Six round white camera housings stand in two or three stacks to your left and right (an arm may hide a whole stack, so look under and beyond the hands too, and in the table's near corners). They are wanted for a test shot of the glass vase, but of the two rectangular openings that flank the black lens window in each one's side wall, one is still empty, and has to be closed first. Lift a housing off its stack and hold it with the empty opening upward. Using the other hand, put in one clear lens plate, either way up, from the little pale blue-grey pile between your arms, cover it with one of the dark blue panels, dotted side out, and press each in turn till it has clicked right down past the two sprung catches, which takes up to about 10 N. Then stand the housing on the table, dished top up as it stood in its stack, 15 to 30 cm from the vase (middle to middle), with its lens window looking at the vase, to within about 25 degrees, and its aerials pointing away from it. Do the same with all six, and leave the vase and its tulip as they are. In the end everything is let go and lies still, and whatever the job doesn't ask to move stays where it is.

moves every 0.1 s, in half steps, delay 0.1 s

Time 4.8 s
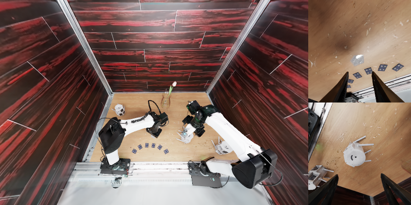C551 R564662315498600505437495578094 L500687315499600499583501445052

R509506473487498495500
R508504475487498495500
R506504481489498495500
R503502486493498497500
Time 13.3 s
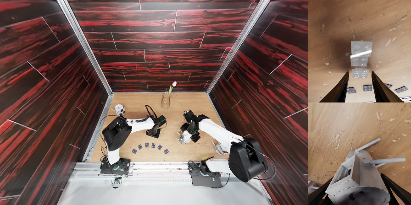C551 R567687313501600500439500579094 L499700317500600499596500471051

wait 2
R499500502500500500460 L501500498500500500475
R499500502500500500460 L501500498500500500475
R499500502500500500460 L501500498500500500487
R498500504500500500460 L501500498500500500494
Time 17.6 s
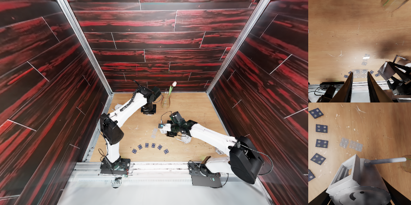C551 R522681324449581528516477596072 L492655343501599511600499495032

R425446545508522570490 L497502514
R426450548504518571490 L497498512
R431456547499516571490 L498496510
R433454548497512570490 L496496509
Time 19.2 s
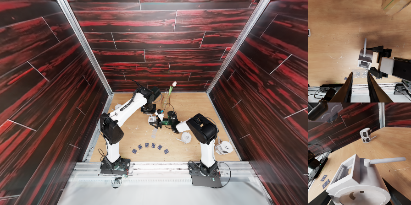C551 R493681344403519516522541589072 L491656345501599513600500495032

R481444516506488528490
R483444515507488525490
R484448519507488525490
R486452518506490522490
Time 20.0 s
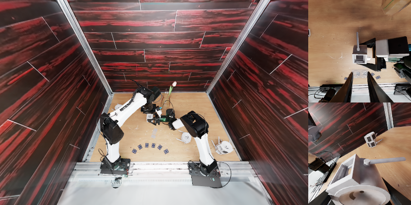C551 R488680347400507505507552585072 L491656345501599513600500495032

R500458506514500512490
R499460508515500511490
R499460508517502511490
R499460508517502511490
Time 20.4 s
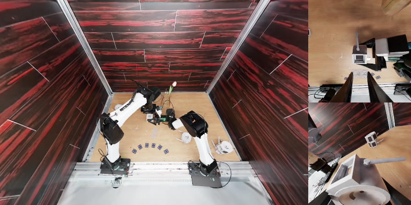C551 R488679347400506504506552585072 L491656345501599513600500495032

R499464508515502511490
R500470506512502507490
R500480506508502506490
R501488503
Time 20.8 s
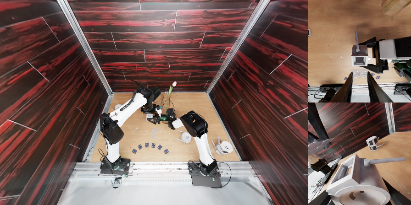C551 R488675348400502504504548588072 L491656345501599513600500495032

R499492502
R499496502
hold
hold
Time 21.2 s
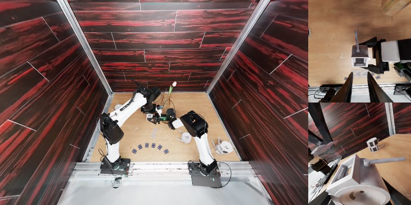C551 R488675348400501504504547588072 L491656345501599513600500495032

L500510504
L499520508
L500526511
L499526508500500500500
L496526509
L496526509503500499500
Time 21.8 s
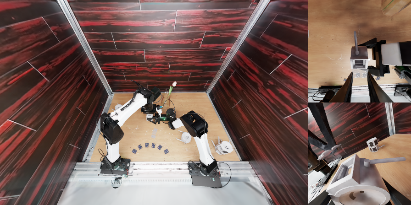C551 R488675348400501504504547588072 L492658346501599514600499495032

L495528511
L495522511
L495516511
L494516510
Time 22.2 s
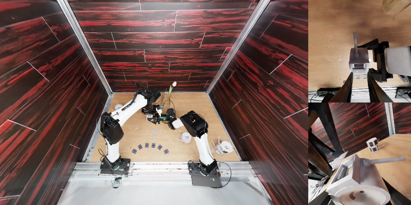C551 R488675348400501504504547588072 L492661347502599515600499495032

L493516508
L493510506
L494506504
L492508503
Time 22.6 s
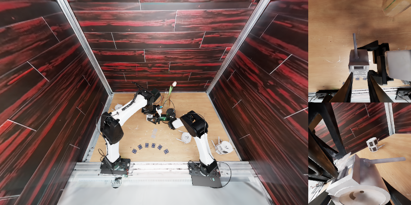C551 R488675348400501504504547588072 L492662347502599515600499495032

L493508501
L493508501
L493506501
L497500503
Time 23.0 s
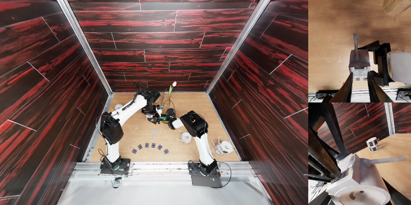C551 R488675348400501504504547588072 L491663347502599515600499495032

hold
hold
hold
L500498500500500500514
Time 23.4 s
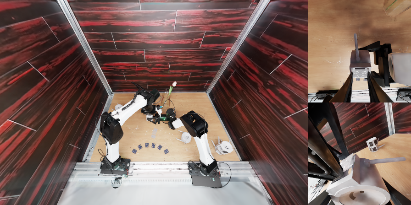C551 R488675348400501504504547588072 L491663347502599515600499495032

L500500500500498500507
hold
hold
hold
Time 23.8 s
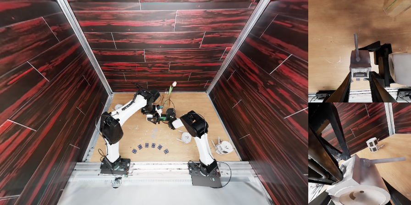C551 R488675348400501504504547588072 L491663347502599515600499495039

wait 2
L499498497
L500496494
L500496494500500500461
L500498496500500500461
L500500496499500502485
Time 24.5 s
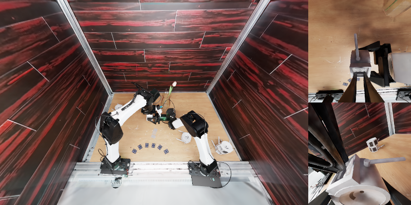C551 R488675348400501504504547588072 L491662347502599515600499495000

L500502496
L500502496
L500502494
L502508496
L501512498
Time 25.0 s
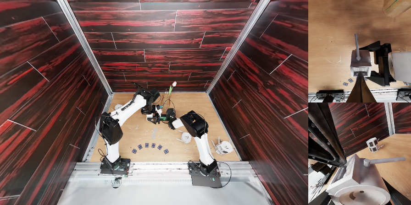C551 R488675348400501504504547588072 L491662347502599515600499495000

L500518500
L501524503
L504528506
L505528509
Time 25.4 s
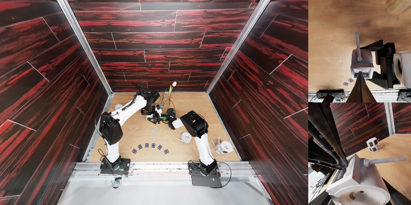C551 R488675348400501505505548588072 L490665347501599514600500495000

L505530509
R501494498 L507526509
R501490498506498502490 L508528507
R501490498507498503490 L506532507
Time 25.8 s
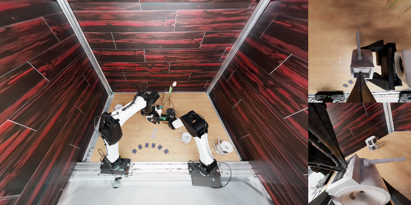C551 R488676348400503505506550587072 L490666347501599515600500495000

R499490497507498503490 L506538507
R499488497507498503490 L506542507
R499488497507498503490 L506540507
R501486498507498503490 L506538507
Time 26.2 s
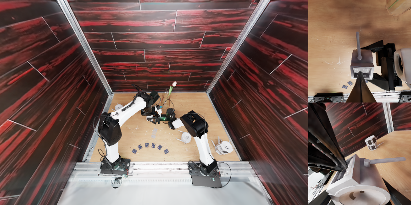C551 R488677349400503506507550586072 L490666347502599517600499495000

R501486498509498504490 L504538506
R499486497507498505490 L503538503
R499486497507498505490 L503538503495500502500
R499486497507498505490 L501538503494500504500
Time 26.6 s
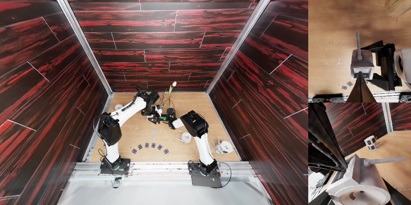C551 R488676349400503506507550586072 L491666348503598517600498495000

R499488497507498505490 L501538503494500504500
R499490497506498502490 L501540503494500504500
R499492497 L501542503492500503500
R499494497 L500544504492500503500
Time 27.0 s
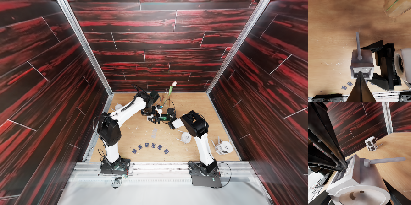C551 R489676349400502506506549587072 L491666347503598518600498495000

R499494497 L501544503491500505500
R499494497 L501544503491500505500
R497494497 L503548503492504488500
R499494497 L505552504492506473500
R499494497 L503562508491506475500
R498494499 L504568510491506485500
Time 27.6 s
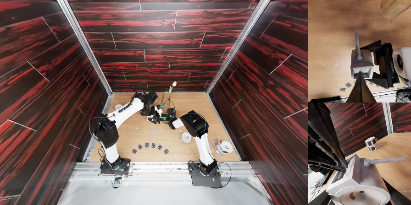C551 R489676349400502506506548588072 L491666347514597519599487494000

R498494499 L504576512490504498500
R496494498 L501576509488504504500
R494492498 L497578507487504505500
R493490495 L497584507487502505500
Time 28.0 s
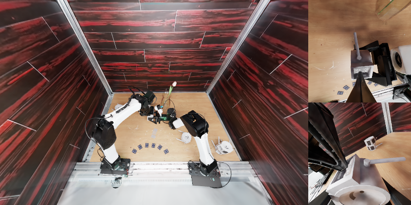C551 R489676349400503506507549587072 L492666348518596519598483493000

R493490495 L496588509488502508500
R493488495 L494592508488502508500
R493484495507498505490 L494590508488502508500
R495484496507498505490 L495588507488502508500
